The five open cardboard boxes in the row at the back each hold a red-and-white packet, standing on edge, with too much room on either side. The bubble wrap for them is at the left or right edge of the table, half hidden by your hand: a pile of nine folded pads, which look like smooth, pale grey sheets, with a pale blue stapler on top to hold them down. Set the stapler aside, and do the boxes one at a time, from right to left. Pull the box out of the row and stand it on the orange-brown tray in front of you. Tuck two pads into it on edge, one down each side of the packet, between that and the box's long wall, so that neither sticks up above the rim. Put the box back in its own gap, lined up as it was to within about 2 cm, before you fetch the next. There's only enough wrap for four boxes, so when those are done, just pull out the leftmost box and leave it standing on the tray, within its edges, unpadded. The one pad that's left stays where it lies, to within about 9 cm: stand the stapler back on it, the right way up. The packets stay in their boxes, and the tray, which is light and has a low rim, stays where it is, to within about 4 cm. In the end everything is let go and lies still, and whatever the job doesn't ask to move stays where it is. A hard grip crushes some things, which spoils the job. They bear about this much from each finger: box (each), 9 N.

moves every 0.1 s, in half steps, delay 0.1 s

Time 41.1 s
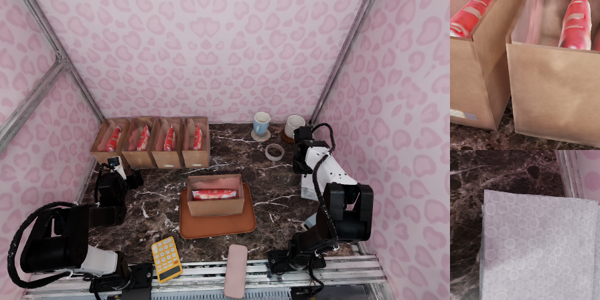C552 R597684367544587523589461477000 L401691374482544588598503519094

R500494500
hold
hold
hold
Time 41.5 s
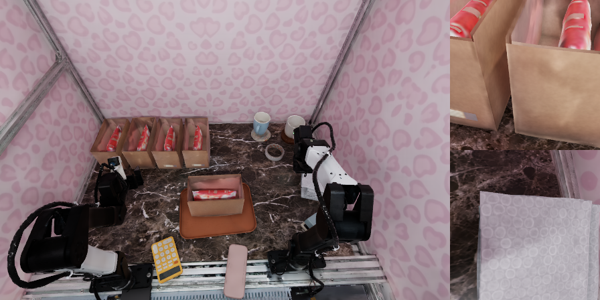C552 R597683367545586523589460476000 L401691374482544588598503519094

hold
R509496496498506485540
R520490491496512469540
R519490493490516447539
R516492493485520429515
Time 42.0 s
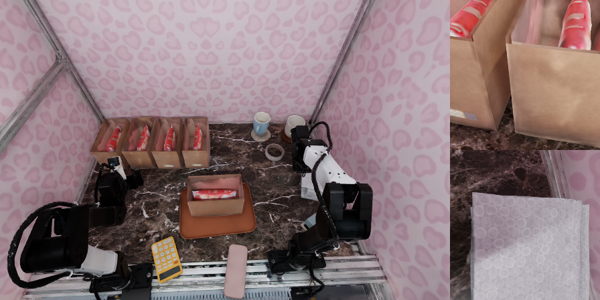C552 R597682366552583521585453475042 L401691374482544588598503519094

R501500506481516420508
R492502514481512416500
R494522513486508431500
R496540510490506447500
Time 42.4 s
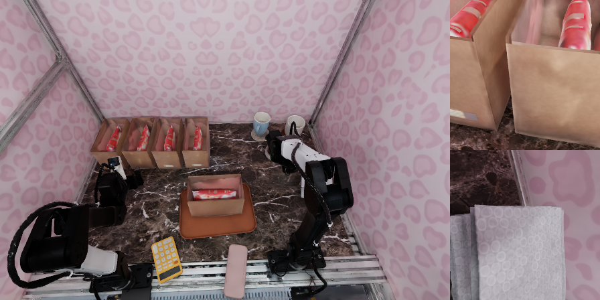C552 R592684371578561512562425479053 L401691374482544588598503519094

R507544500493504465500
R509544501495502478500
R517524499497498489500
R525514497498496492500
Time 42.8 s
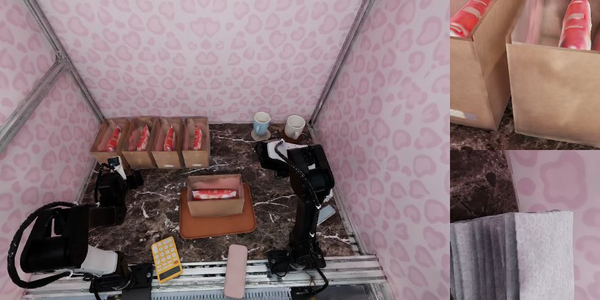C552 R590691373587548508549415482053 L401691374482544588598503519094

R543506487497498493500
R556500481496498495500
R559490473496500495500
R551486470494500494500
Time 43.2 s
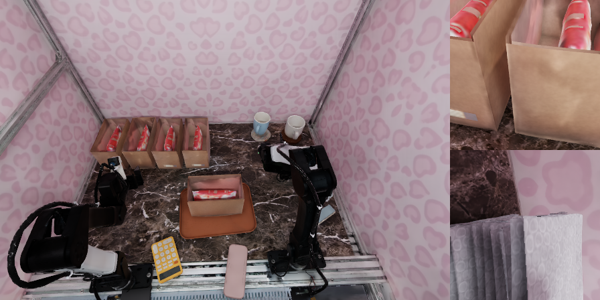C552 R596693370587548508548414483053 L401691374482544588598503519094

R533474473491500495500
R523466474489500495500
R515456479491500495500
R513448482493500496500
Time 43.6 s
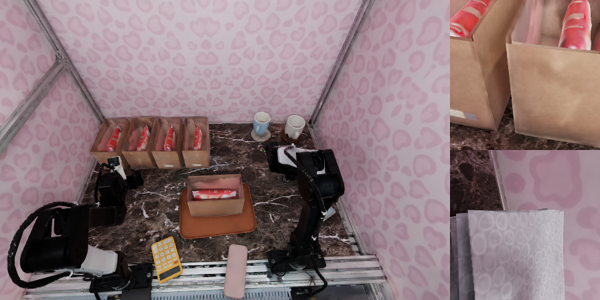C552 R599690368588548508548414484053 L401691374482544588598503519094

R512456488496500495460
R512464491496500495460
R513474487493500496472
R512476484491500495491
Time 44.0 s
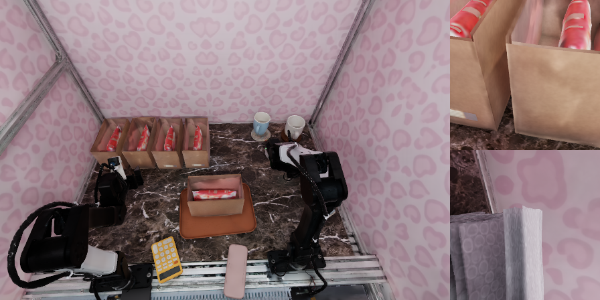C552 R599686369588547508548414484009 L401691374482544588598503519094

R513464480489500495500
R512452477486500496500
R504430479481496500500
R496414479478490505500
